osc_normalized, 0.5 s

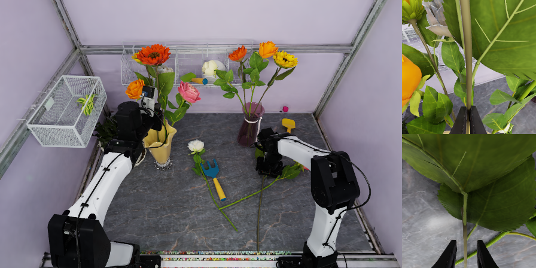R 344 -209 27, 1 0 -100, -25 -97 -1, 27. L 447 221 341, 95 -25 -20, -28 -95 -11, 1. Camera -139 64 889, 64 0 -77, 0 -100 0

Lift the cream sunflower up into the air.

[-0.002, 0.001, -0.006, 0.001, 0.004, 0.001, 0.42, -0.001, 0.003, -0.002, 0.000, 0.000, 0.000, 1.00]
